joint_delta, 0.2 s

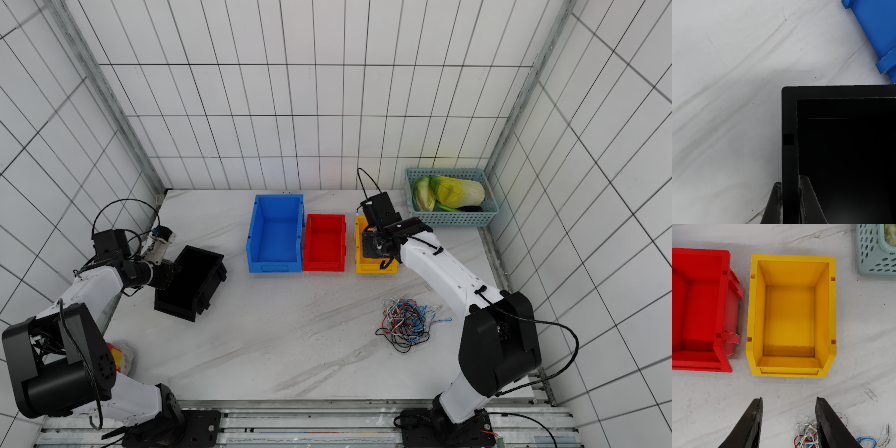R joints 24 93 78 -44 13 20, 388 -171 168, 53 -1 -85, 1 -100 1, 40. L joints 23 87 53 -25 25 33, 358 377 103, 58 -20 -79, -30 -95 2, 10. Camera -112 -56 878, 63 0 -78, 0 -100 0

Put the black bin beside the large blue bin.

R500500500500500500501 L470567559546446414490
